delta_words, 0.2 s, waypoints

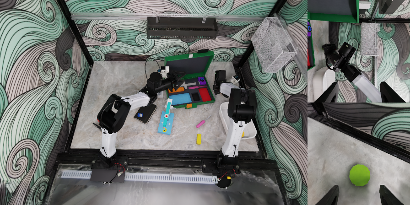R 501 918 639, 68 64 36, 47 0 -88, 62. L 156 711 576, 91 -1 42, -1 -100 0, 61. Camera 956, -1 86 51, 100 1 0

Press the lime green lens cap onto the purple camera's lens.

R right 8 down 11 away 3 tipnear 1 open 1 L right 0 tipaway 0 open 1
